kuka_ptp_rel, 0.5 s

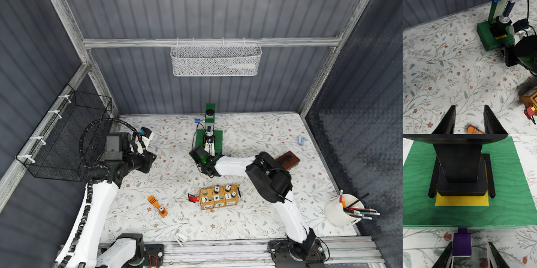R joints 47 130 85 -10 39 41, 431 5 25, 75 -10 -65, -12 -99 2, 39. L joints -3 61 63 -48 15 16, 296 248 245, 65 -30 -70, -42 -91 0, 31. Camera -122 54 880, 63 -1 -77, -2 -100 -1

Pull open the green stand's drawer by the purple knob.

R: PTP_REL {A1 -0.17, A2 0.31, A3 0.18, A4 0.12, A5 -0.14, A6 0.10}
R: GRIP(38.7)
L: PTP_REL {A1 0.00, A2 0.00, A3 0.02, A4 -0.21, A5 0.00, A6 -0.02}
L: GRIP(31.7)
